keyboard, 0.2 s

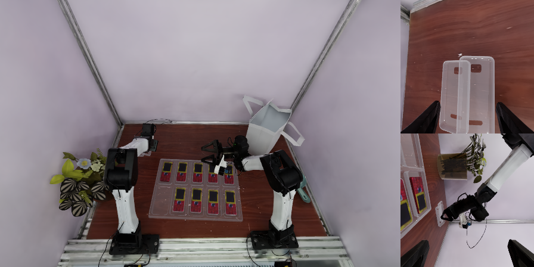R 40 722 476, -99 2 -11, -2 -100 2, 94. L -300 848 629, -30 78 54, 94 35 1, 69. Camera 903, 2 76 65, 100 -3 0

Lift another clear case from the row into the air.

R> x1 L> f6 s1 k1
